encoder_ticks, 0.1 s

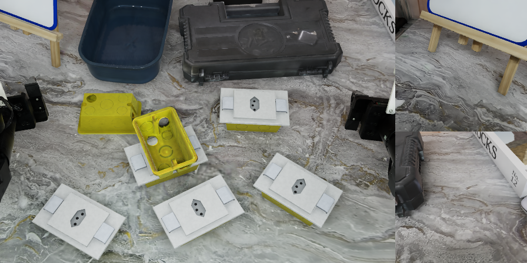R joints -4 90 20 47 0 3, 383 -334 76, 91 -7 -40, -10 -99 -5, 90. L joints -1 91 21 52 -12 -5, 392 331 97, 93 18 -31, 19 -98 1, 90. Camera -110 3 746, 54 -1 -84, -1 -100 1
2002,3074,2280,2579,2047,2077,90,2039,3083,2288,2634,1914,1990,90

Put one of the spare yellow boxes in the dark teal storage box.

2002,3074,2280,2579,2047,2077,90,2029,3039,2272,2600,1940,2015,90
